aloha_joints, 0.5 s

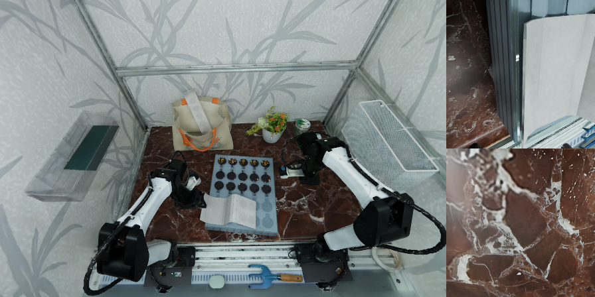R joints 11 86 75 -78 1 -72, 248 -256 154, -1 -1 -100, 99 -12 -1, 7. L joints -11 74 51 -67 29 -4, 172 183 114, -12 -48 -87, -11 -86 49, 48. Camera -106 65 881, 60 1 -80, -2 -100 -3
[-0.192, 1.298, 0.891, -1.169, 0.502, -0.062, 0.52, 0.189, 1.497, 1.302, -1.366, 0.024, -1.264, 0.07]

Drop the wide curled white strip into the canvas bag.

[-0.265, 1.319, 0.813, -0.986, 0.492, -0.155, 0.47, 0.189, 1.497, 1.302, -1.366, 0.024, -1.264, 0.07]
